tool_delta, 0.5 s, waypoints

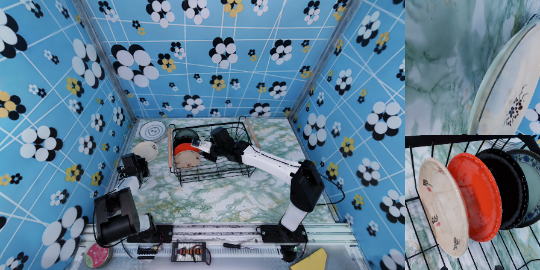R -8 696 471, -61 66 44, 28 -34 90, 33. L -333 810 469, -7 65 76, -8 -76 64, 5. Camera 882, -1 77 64, 100 1 0

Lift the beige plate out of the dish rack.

R494496510501497500499 L504498501500502500495
